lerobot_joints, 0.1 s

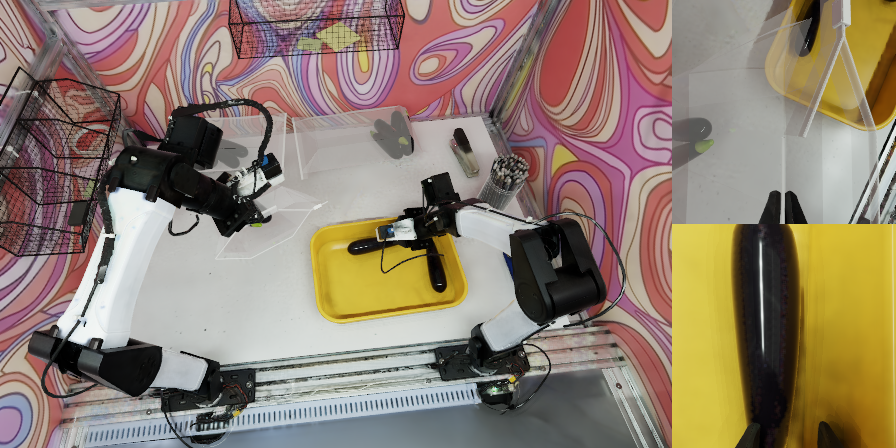R joints 11 91 46 -21 -26 -83, 314 -166 41, 28 51 -82, 93 7 36, 33. L joints -22 85 102 -86 20 39, 256 142 287, 18 -44 -88, -90 -44 4, 1. Camera -114 14 865, 50 -3 -86, -10 -99 -3
{"right_j1.pos": 11.3, "right_j2.pos": 91.2, "right_j3.pos": 46.3, "right_j4.pos": -20.7, "right_j5.pos": -26.1, "right_j6.pos": -83.2, "right_grip.pos": 37, "left_j1.pos": -21.8, "left_j2.pos": 84.9, "left_j3.pos": 102.0, "left_j4.pos": -86.3, "left_j5.pos": 20.3, "left_j6.pos": 38.9, "left_grip.pos": 1}

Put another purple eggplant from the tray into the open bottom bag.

{"right_j1.pos": 12.5, "right_j2.pos": 93.3, "right_j3.pos": 44.2, "right_j4.pos": -18.1, "right_j5.pos": -25.3, "right_j6.pos": -82.1, "right_grip.pos": 36, "left_j1.pos": -22.1, "left_j2.pos": 83.9, "left_j3.pos": 102.6, "left_j4.pos": -86.4, "left_j5.pos": 19.7, "left_j6.pos": 38.9, "left_grip.pos": 0}
